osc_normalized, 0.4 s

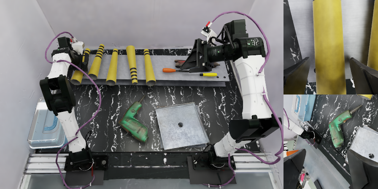R 297 -149 364, 30 78 -55, 36 -62 -69, 72. L 513 398 91, 54 -6 -84, -14 -99 -2, 70. Camera -174 33 940, 51 1 -86, 0 -100 -1

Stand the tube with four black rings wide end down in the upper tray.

[0.000, 0.000, 0.000, 0.000, 0.000, 0.000, -0.60, -0.057, -0.002, 0.216, -0.002, 0.006, 0.000, -0.58]
